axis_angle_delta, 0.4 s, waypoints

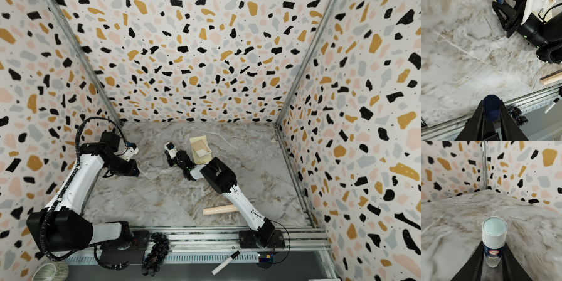R 466 183 46, 69 70 -17, 71 -70 1, 26. L 247 275 186, 19 -25 -95, -14 -96 23, 24. Camera -132 -58 884, 63 -2 -77, -1 -100 2

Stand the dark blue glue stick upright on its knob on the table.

right position: 0.1 0.1 -0.7; rotation: 0.06 0.81 0.58 1.0; gripper: 5.2
left position: -4.5 5.3 -1.2; rotation: 0.65 0.41 0.64 10.2; gripper: 0.9
